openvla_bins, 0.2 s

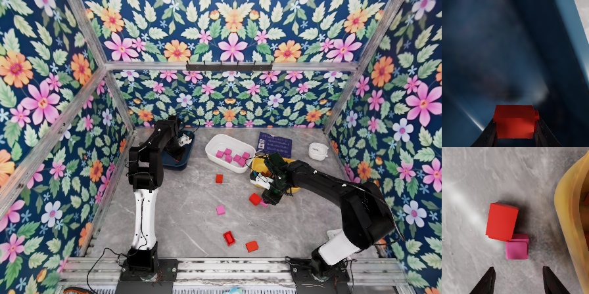R 205 212 886, -16 55 82, 57 -63 53, 52. L -224 50 1051, -1 55 84, 77 54 -34, 42. Camera 875, 0 -65 -76

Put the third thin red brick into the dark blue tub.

128 128 128 128 128 128 139 128 131 131 127 128 128 0
